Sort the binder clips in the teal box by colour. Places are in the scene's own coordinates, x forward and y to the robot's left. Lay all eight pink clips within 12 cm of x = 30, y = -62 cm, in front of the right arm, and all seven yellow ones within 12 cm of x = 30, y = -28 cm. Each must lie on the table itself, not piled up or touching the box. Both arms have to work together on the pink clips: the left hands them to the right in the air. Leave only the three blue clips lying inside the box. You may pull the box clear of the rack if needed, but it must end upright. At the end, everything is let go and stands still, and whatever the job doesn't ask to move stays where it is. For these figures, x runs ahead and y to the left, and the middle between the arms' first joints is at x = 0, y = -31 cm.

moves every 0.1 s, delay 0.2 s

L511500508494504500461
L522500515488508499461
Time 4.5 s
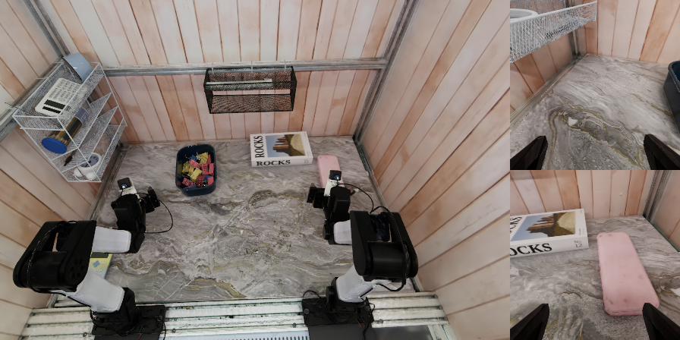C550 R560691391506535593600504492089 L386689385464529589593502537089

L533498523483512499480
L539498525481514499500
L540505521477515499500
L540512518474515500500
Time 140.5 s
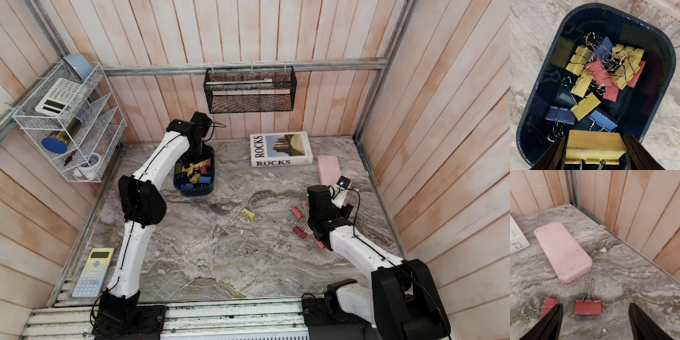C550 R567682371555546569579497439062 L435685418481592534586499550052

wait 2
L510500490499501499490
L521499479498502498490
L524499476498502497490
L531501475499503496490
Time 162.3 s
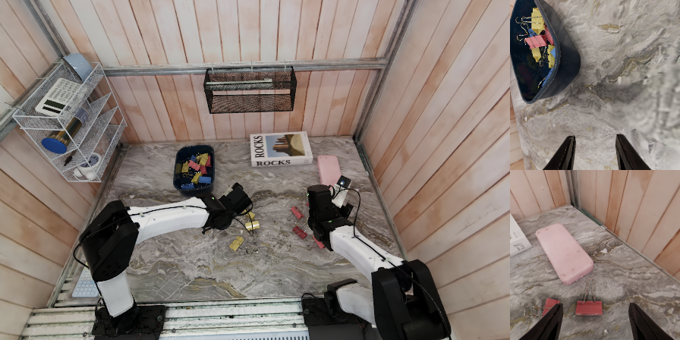C550 R567682371555545570579498439062 L458693371474575561573557462036

L502488536499501486500
L500490543498500485500
L500493536499500487500
L500497535498500488500
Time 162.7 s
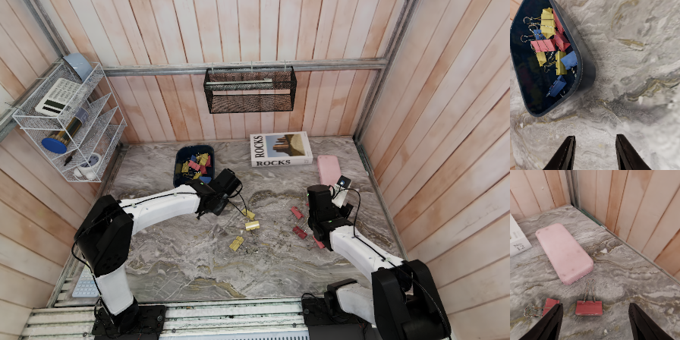C550 R567682371555545570579498439062 L453691382478577559580549465036

L500498536498500487500
L499496544498500486500
L499495536499500488500
L498495535499500488500
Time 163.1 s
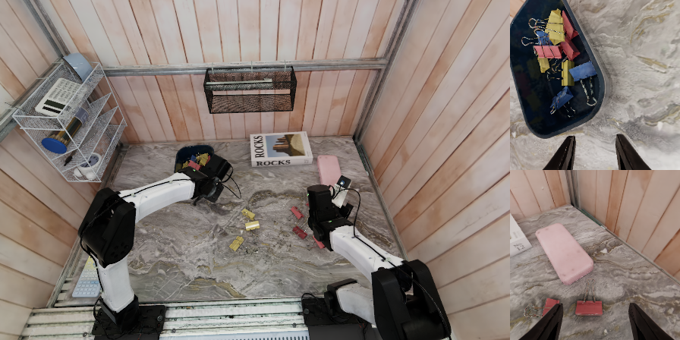C550 R567682371555545570579498439062 L449691392481581556585542469036

L499495536499501487500
L498495543499500486500
L497496534499500489500
L495497533498500489500
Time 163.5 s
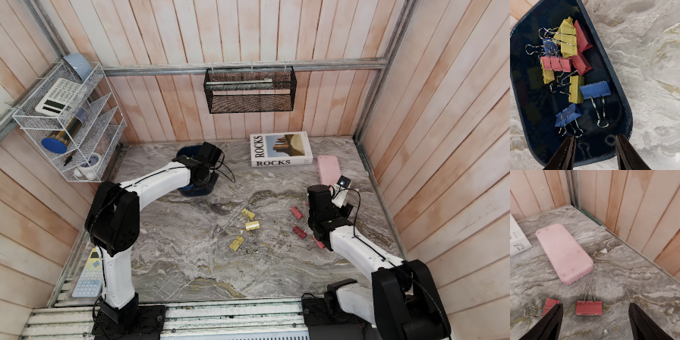C550 R567682371555545570579498439062 L445691403485583555590534473036

L496497533497500489500
L496497539497500488500
L496497531498501489500
L495498525498501490500
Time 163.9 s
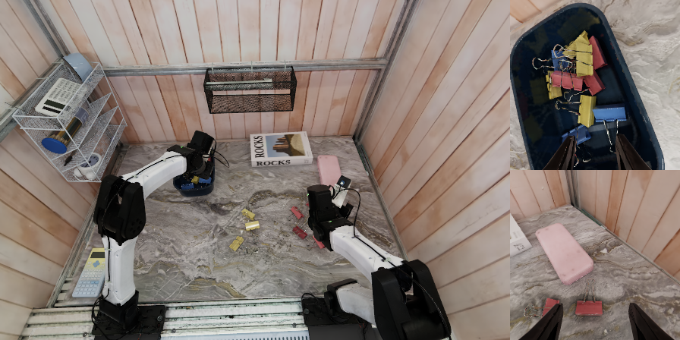C550 R567682371555545570579498439062 L440692415489584553594526477036

L498498520497502491500
L501496522499502491500
L502496519499502492500
L500497515499502493500
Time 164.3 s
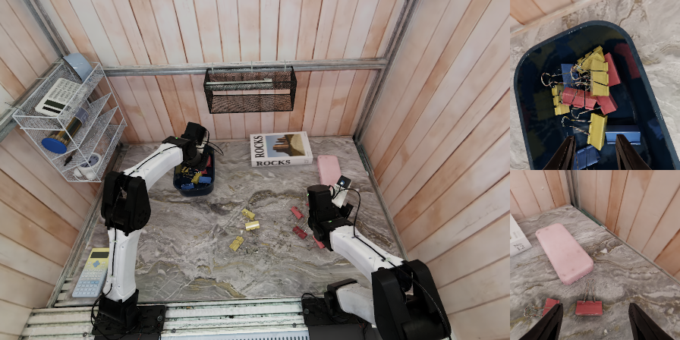C550 R567682371555545570579498439062 L436692423493586551596520480036

L500496514499502493500
L501496512499502493500
L502496512500502494500
L502496511500502494500
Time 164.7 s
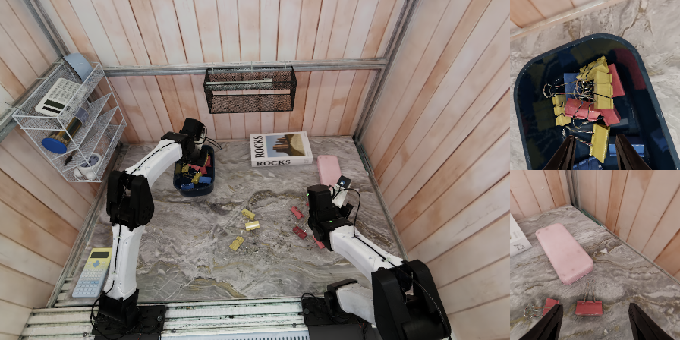C550 R567682371555545570579498439062 L435693427495587549597516481036

L502496512500502494500
L502496510500502494500
L503496508501502495500
L504496504501502495500
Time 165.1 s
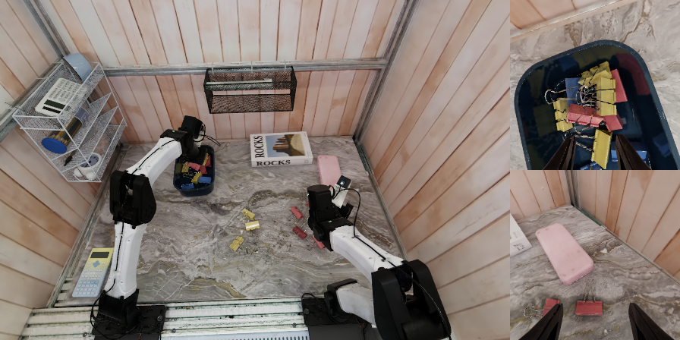C550 R567682371555545570579498439062 L434693430496587549597515482036

L505495505501502495500
L505495505501502495500
L505495505501502495500
L504496505502502496500
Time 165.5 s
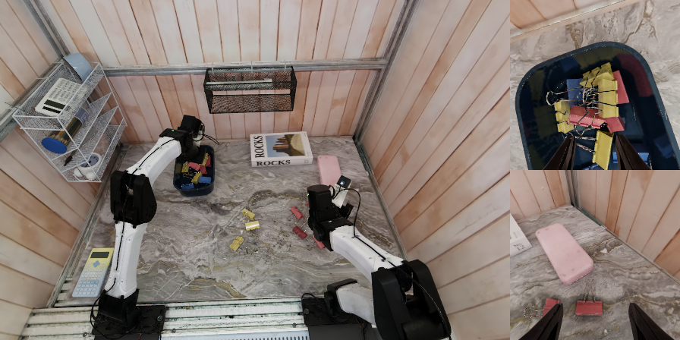C550 R567682371555545570579498439062 L434693430497588548597514482036

L502497503501501498500
L501498503
L501498503
L501499502
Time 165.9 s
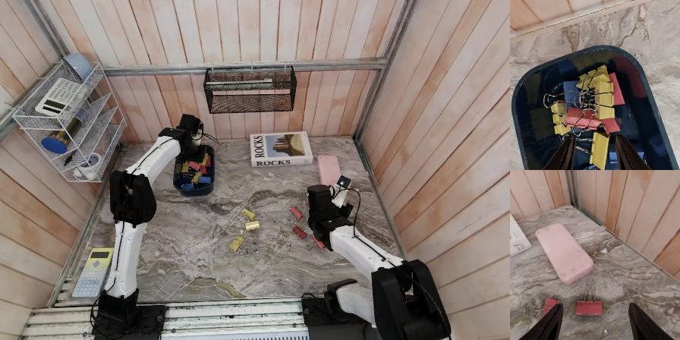C550 R567682371555545570579498439062 L434692431500588548598511481036

hold
hold
L495504504499501494500
L491508507498502488500
L491512509498502490500
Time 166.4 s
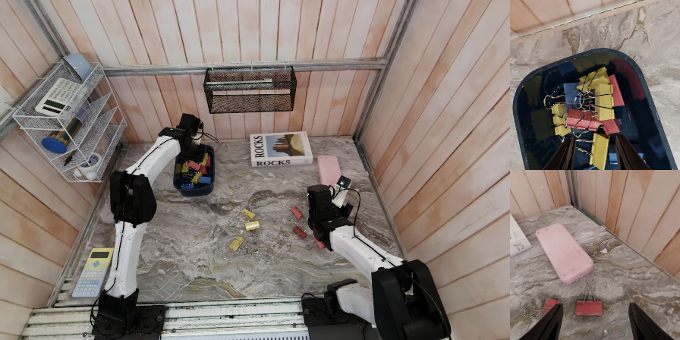C550 R567682371555545570579498439062 L435692431501587549598510481036

L496513509499502493500
L505509505500503497500
L511503502501504498500
L510497501502503499500
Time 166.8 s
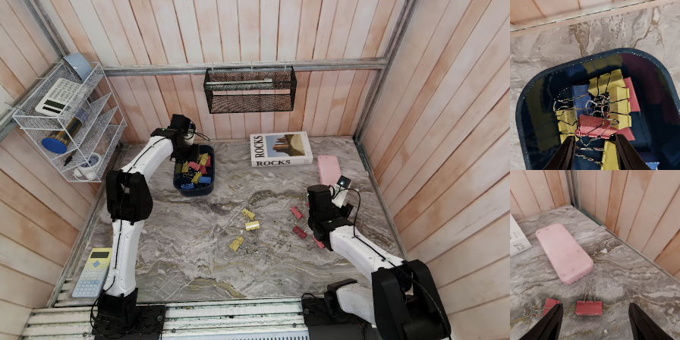C550 R567682371555545570579498439062 L429696434507588546598502482036

L508495501502502499500
L507496500
L506497500
L506501501
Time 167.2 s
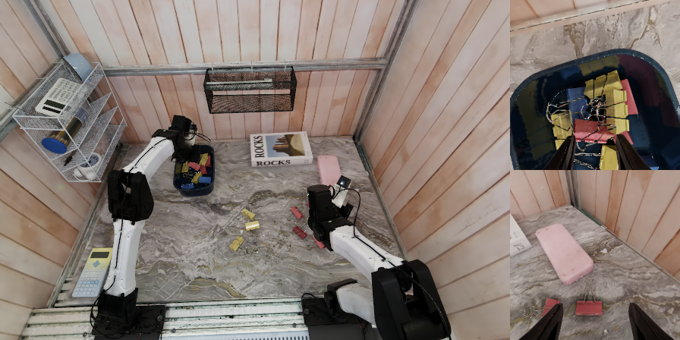C550 R567682371555545570579498439062 L430697434508588547598501481036

L504504502
L502505502
L500508503
L500511504
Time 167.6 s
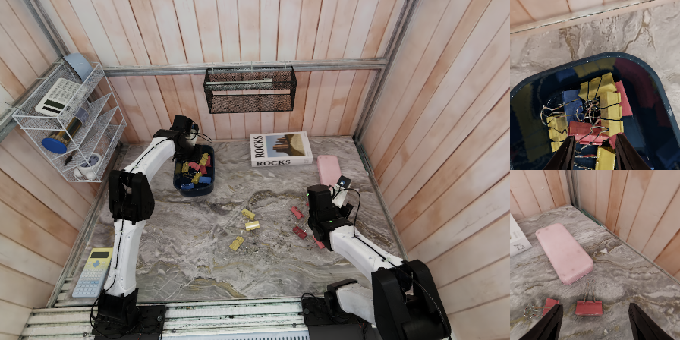C550 R567682371555545570579498439062 L432696435510587548598500480036

L501512503
L501512505
L501509506
L501505506
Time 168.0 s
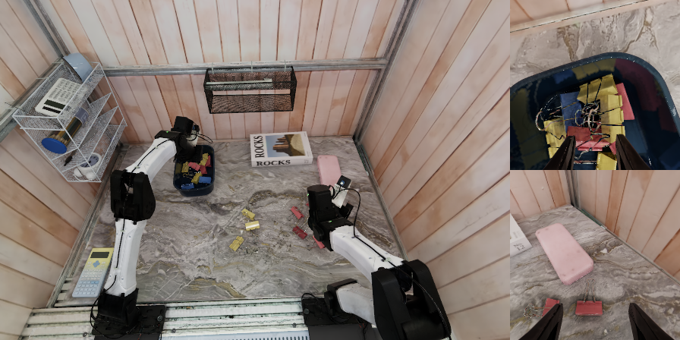C550 R567682371555545570579498439062 L432699435510588547598500480036

L500503503
L500502501
hold
hold
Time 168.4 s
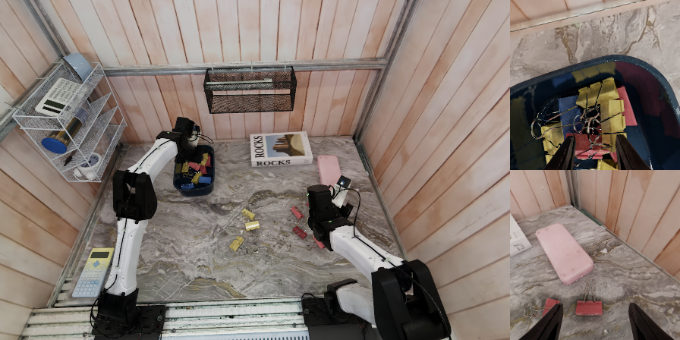C550 R567682371555545570579498439062 L432700437510587547598500480036

hold
L500502501
L500503500
L500503499
L499502499
hold
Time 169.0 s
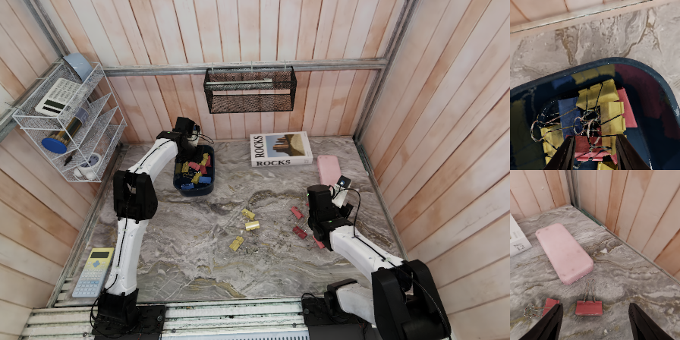C550 R567682371555545570579498439062 L432700437510587548598500480036

hold
L500501499499500500472
L499501499499500500472
L499501499499500500486
L498501499500500501490
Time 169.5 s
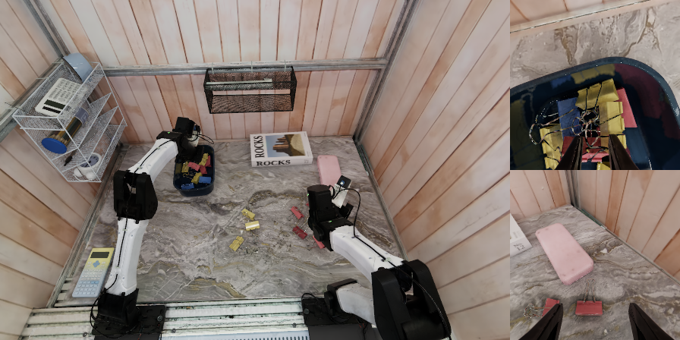C550 R567682371555545570579498439062 L433700437510587548598500480021

L498501499500500501490
L498501499500500501490
L497499488
L496497478
L495491469
L495481468
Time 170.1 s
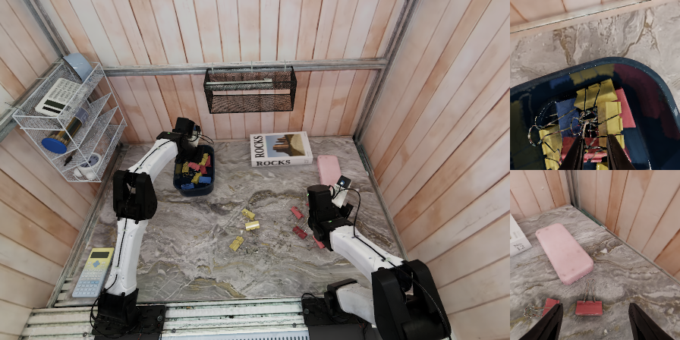C550 R567682371555545570579498439062 L432701436510587548598500479019

L496465472
L498448478
L499434484
L500425486503500499490
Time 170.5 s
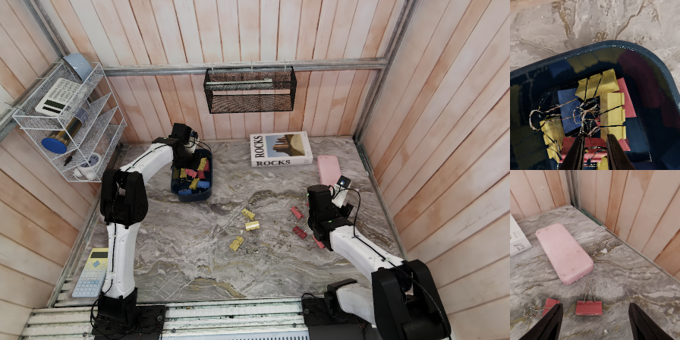C550 R567682371555545570579498439062 L431700427510589545598500479019

L500436491504499499490
L500453492504499499490
L499472492
L500481493
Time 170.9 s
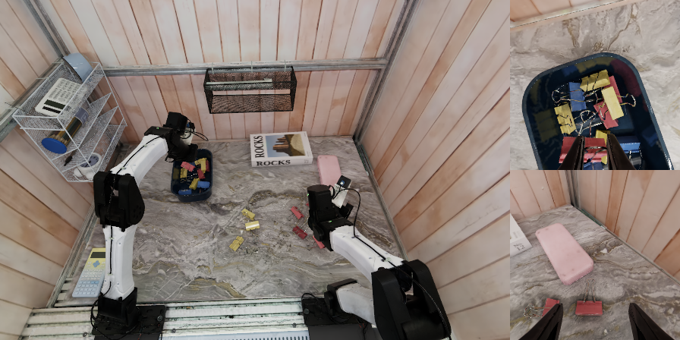C550 R567682371555545570579498439062 L431686425510588546598500479019

L500481496
L500480497503500499490
L501480498503500499490
L501482499504500499490
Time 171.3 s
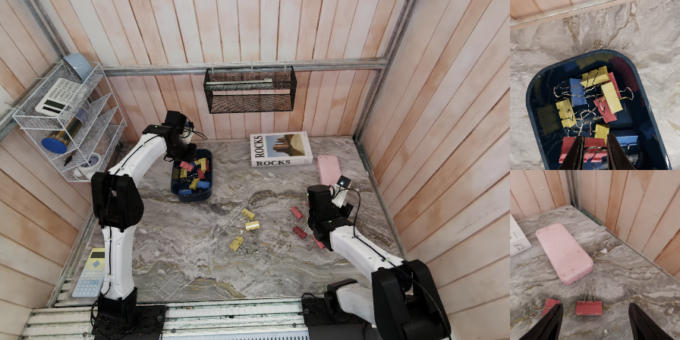C550 R567682371555545570579498439062 L430685423510589544598500479019

L501488501
L501496501
L500503502
L500505502
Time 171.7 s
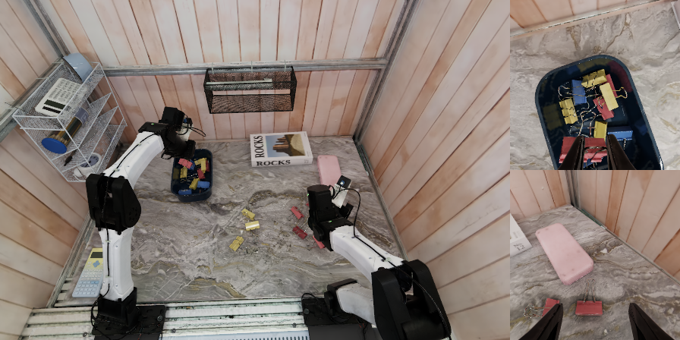C550 R567682371555545570579498439062 L431679423511587547598500479019

L500505502
L500505502
L500505502
L500505501
L499506501
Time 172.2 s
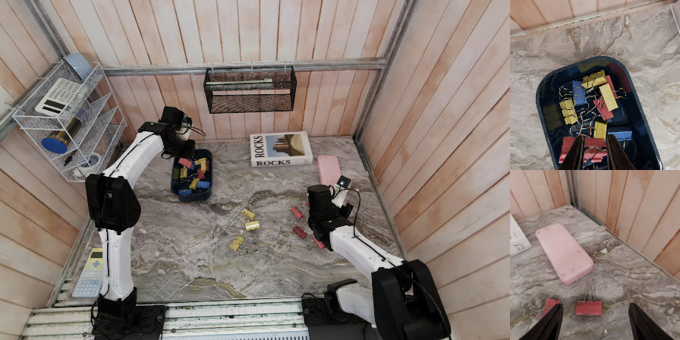C550 R567682371555545570579498439062 L431678423511587548598500479019

L499506500
L499506500
L499505500
L499504500
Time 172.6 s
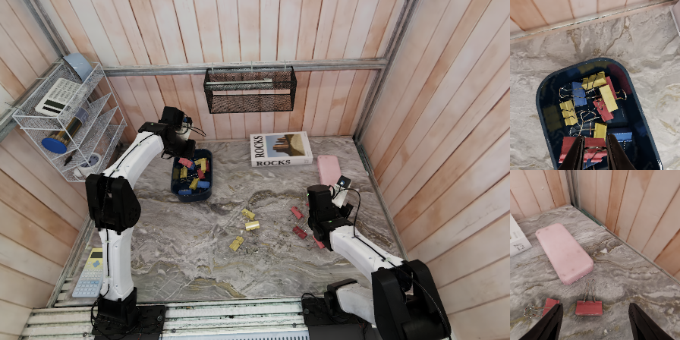C550 R567682371555545570579498439062 L431679423511587548598500479019

L499504500
L499504500
L500504500
L500504500
L500504500
L499502500
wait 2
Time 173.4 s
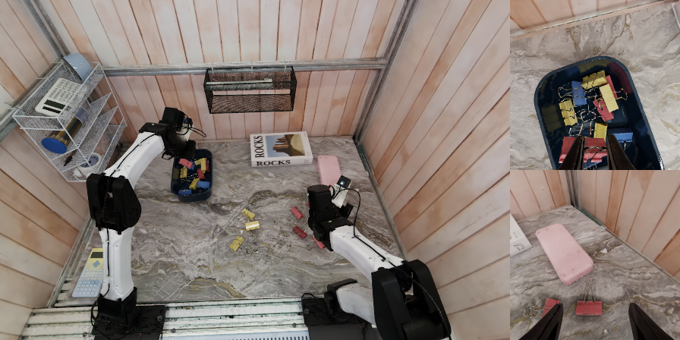C550 R567682371555545570579498439062 L431680423511587548598500479019

hold
R488499500496499506518 L508499491503503499490
R477498501491497512518 L515497484507505497490
R466496502487496517510 L521491476511508496490
R462499500484496520500 L529468481519510493490
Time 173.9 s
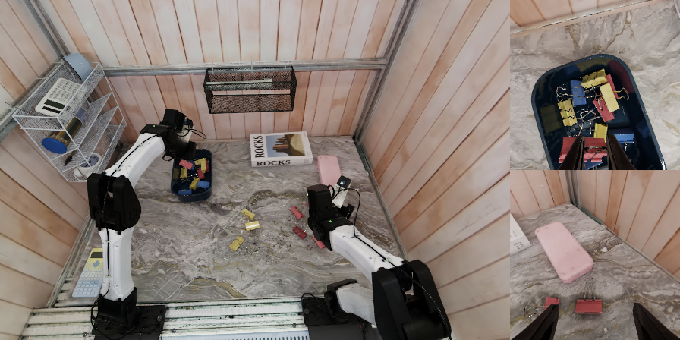C550 R565681371554548569579499439075 L431684421510588546598500478019

R462507494480496521500 L533453488525511491490
R463512490478496521500 L534453490527512490490
R462511489478496521500 L532460489526512490490
R461509489478495521500 L531466488524513491490
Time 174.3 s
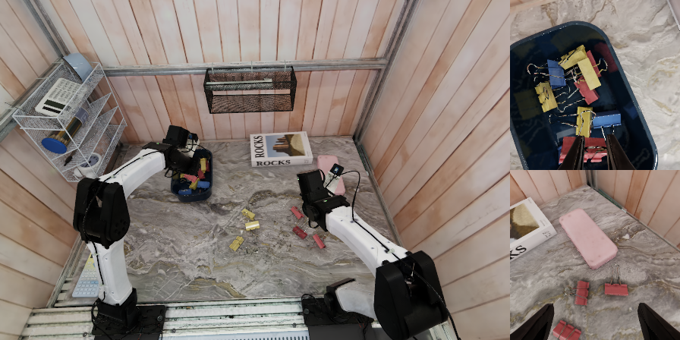C550 R554677375540563566582508443080 L437686410516585550596499471019

R460507489479495521500 L532467487523512491490
R460506489479495522500 L534464486523512491490
R459505489479495522500 L535463483523512491490
R458504489479495522500 L535462482523512491490
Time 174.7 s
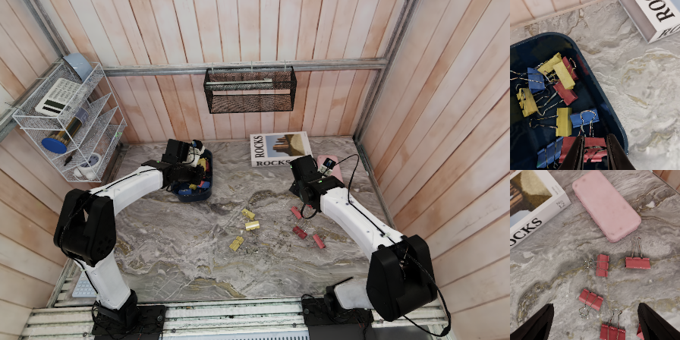C550 R543677375522580555582515445080 L445685403527576560592498462019

R457503489479494522500 L532463484523512491490
R457502489479494522500 L531466484523512491490
R457501489479494522500 L531466484523512490490
R457500489479494522500 L531465482524512490490
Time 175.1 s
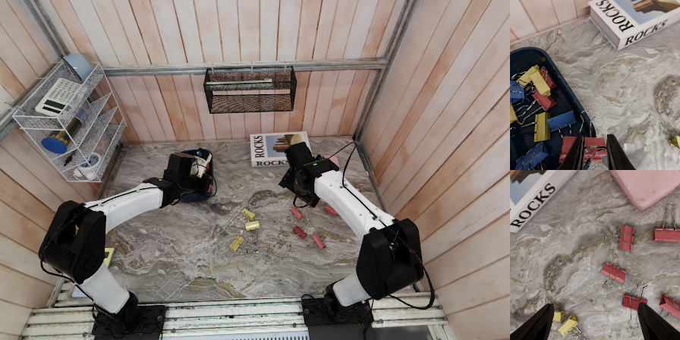C550 R531676376502591542581523446080 L453683395537565566588499452019

R457499488479494522500 L533462481524513489490
R457498488479494522500 L533460480525513489490
R458497488479494522500 L533459480525513489490
R458496488479494522500 L532460479525512489490
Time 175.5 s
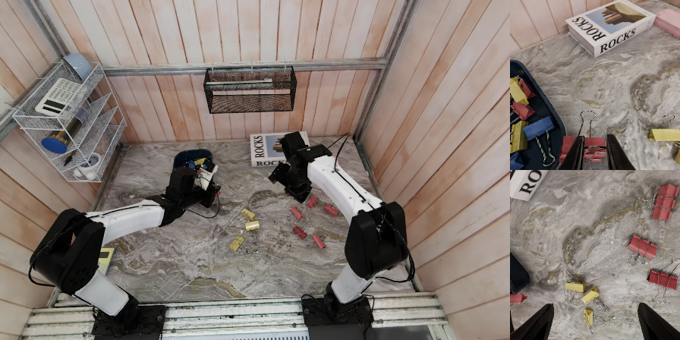C550 R519675376481595526579531446080 L461684387548554570582501443019

R458496488479494522500 L532460478525512489490
R457495488478494522500 L531459477525512488490
R469496488483496517500 L522460486521508490490
R471495488484496516500 L520461488520507490490
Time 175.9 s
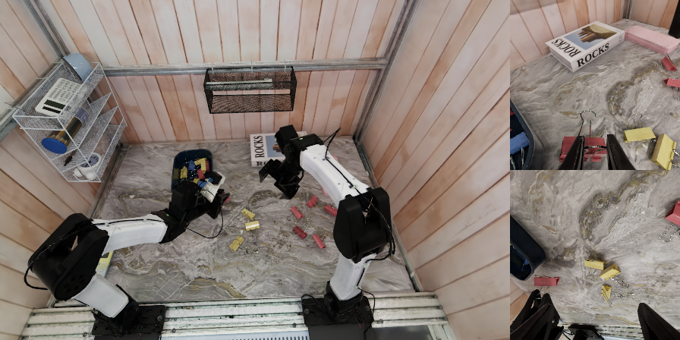C550 R507674377461592509575537445080 L470682378559540570575506434019

R473494487485496515500 L519463488519507491490
R472494490485496515500 L519469485517507492490
R478497490488497511500 L514474490514505493490
R481497490488497509500 L511477492512504494490
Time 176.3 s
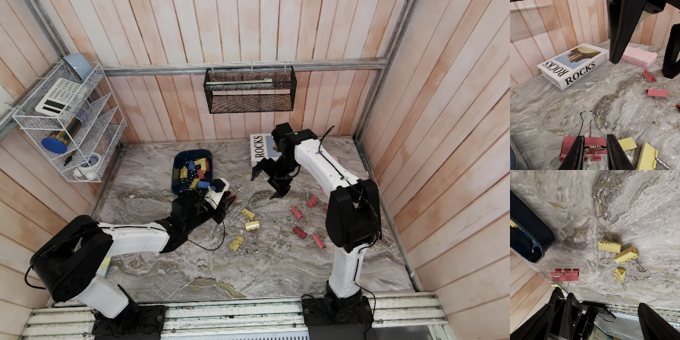C550 R499673377448585497571541443080 L476678373567527569570510429019

R483496490489497509500 L510481493511504495490
R483496492490497509500 L510483491510504496490
R485498491490498508500 L510484491510504496490
R485497491491498507500 L509484492509504496490
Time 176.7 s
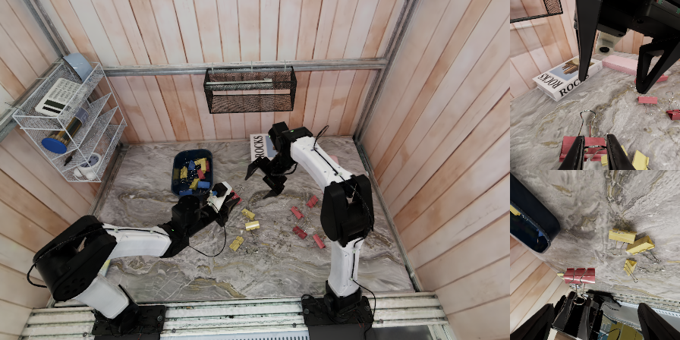C550 R495672377441580491568543441080 L480675370570520568567513427019

R485496492491498507500 L508485492509503496490
R485497492491497507500 L508485492509503496490
R488498492491498506500 L507486494508503496490
R491499491492498504500 L505486497507502497490
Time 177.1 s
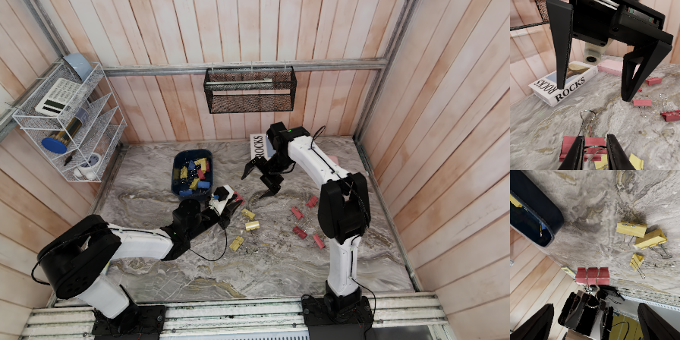C550 R491672376437577487567545441080 L482675368573516567565515425019

R494499491493499503500 L503486498506501497490
R495498492494499503500 L502486498506501497490
R495499492494499502500 L502487498505501498490
R496499493495499502500 L502488498505501498490
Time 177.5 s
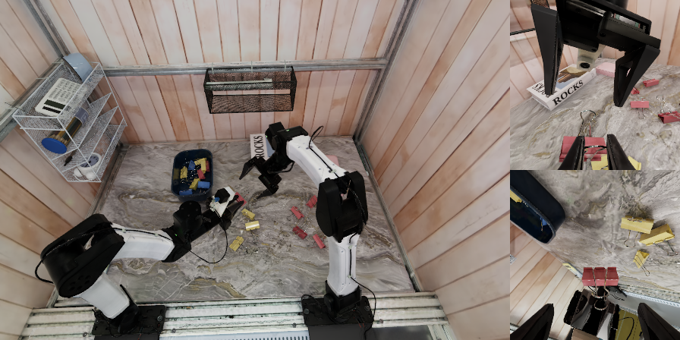C550 R490671376435575485566545440080 L483674367574514566564516425019

R496500494495499501500 L502490498504501498490
R498500495497499501500 L501491499503501498490
R499500497 L500493499
L500496500
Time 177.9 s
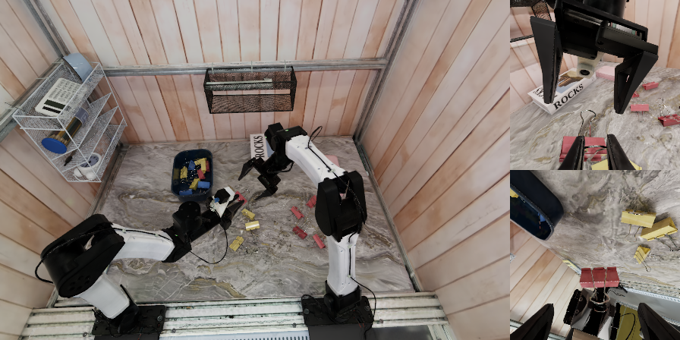C550 R489671375434573482566544439080 L483673367574511566564517425019

L499497500
L499497500
L499498500
L499498500
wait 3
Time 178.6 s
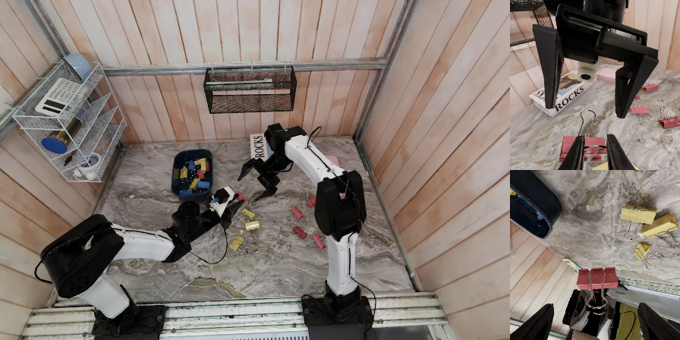C550 R489671374434572481566543438080 L483672367574510566564518425019

hold
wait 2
R493508498
R487514496
R484516495
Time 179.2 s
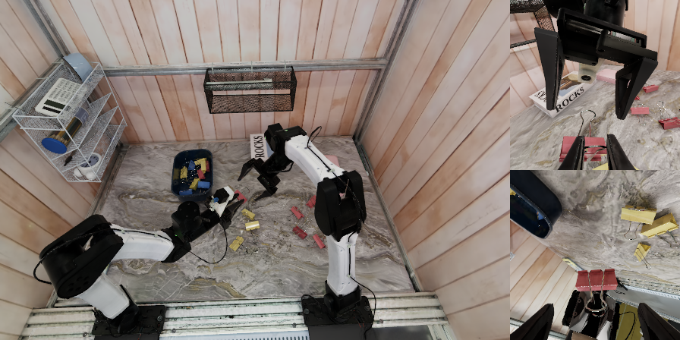C550 R489671374434572480566543438080 L483671367574509566564518425019

R485513498
R488509502
R490507503502503500500
R491506503502503500500
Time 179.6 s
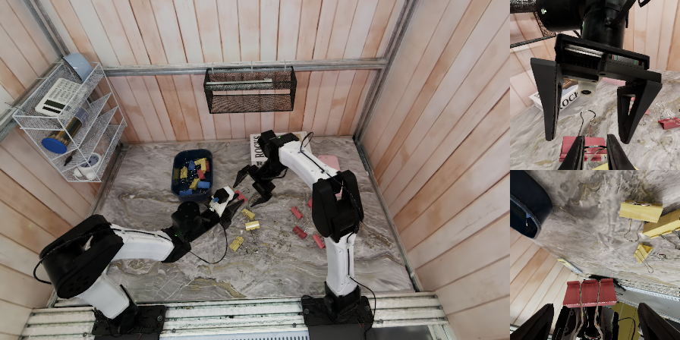C550 R484677371435572478567542439080 L483671367574509566564518425019

R492505503
R493505502
R494504502
R495504502
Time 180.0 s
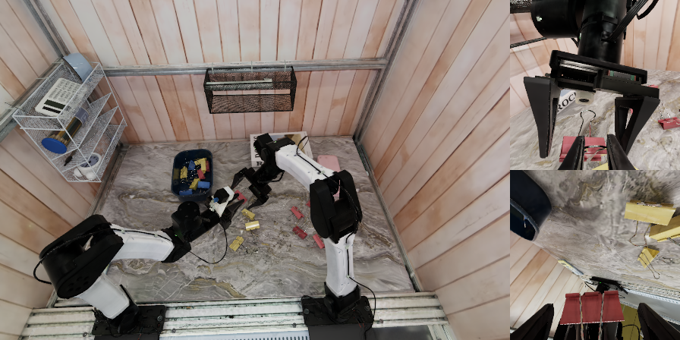C550 R482679371434572478567542439080 L483671367575509566564518425019

R497502503
R498500503
R500499503
R500500502
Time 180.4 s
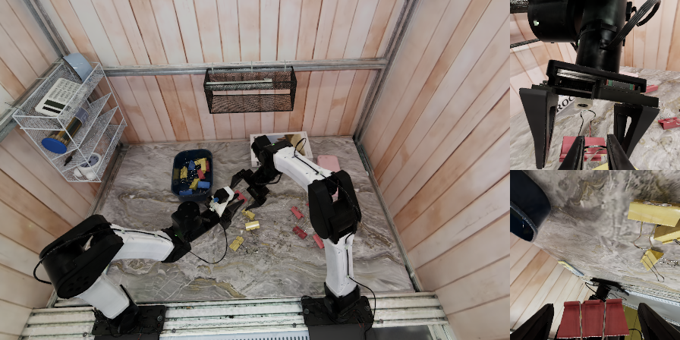C550 R480681370434572479566542438080 L483671367575509566564518425019

R500500502
R500499502
R501498502501501499463
R501498501501500500463
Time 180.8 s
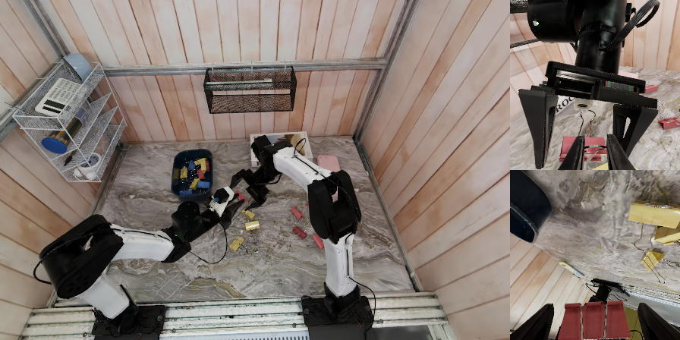C550 R480681371434572479566542438080 L483671367575509566564518425019

R500497501501500500480
R501497501501500500493
R501498501501500500493
R500498501501500500493
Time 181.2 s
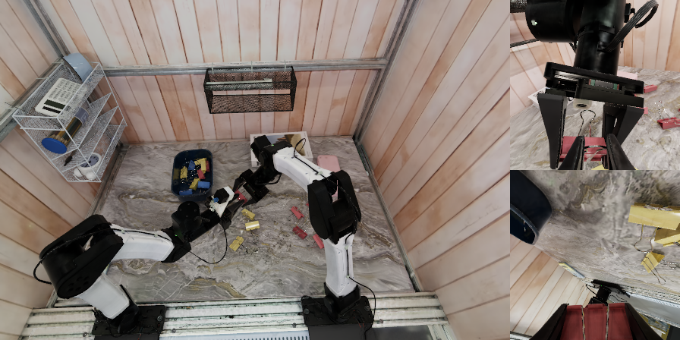C550 R480681371434573480566542438050 L484671366575509566564517425019

R500498501
R501498501
R501498501
R500498500
R500498501
R501498501
R501498501
R500498500
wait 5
L500501500500500501515
L500501500500500501515
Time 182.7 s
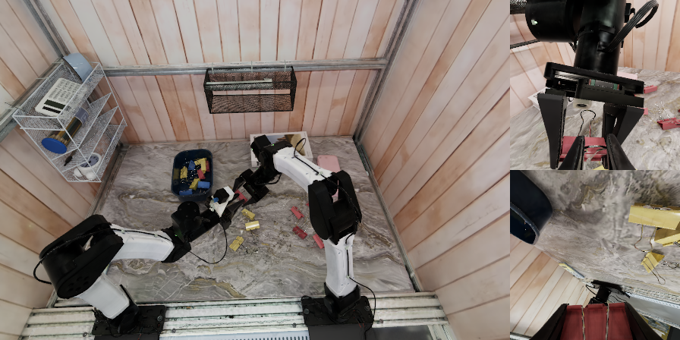C550 R480681371435573480566542438050 L484671366575509566564518425019

L487501494499499501512
L475500489
R511503505502498499490 L471501496494494501500
R522506509505497498490 L474502508490490501500
